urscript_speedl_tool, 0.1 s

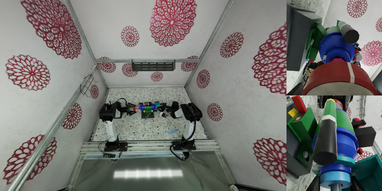R 154 773 497, -96 6 26, -1 -98 20, 39. L -89 773 467, 100 0 8, -3 -93 36, 82. Camera 878, 0 76 65, 100 0 0

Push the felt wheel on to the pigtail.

speedl(in_tool([0.000, 0.000, 0.000, 0.00, 0.00, 0.00]), a=5) # right
rq_move(255) # right
speedl(in_tool([0.000, 0.008, 0.003, 0.01, -0.02, 0.03]), a=5) # left
rq_move(29) # left
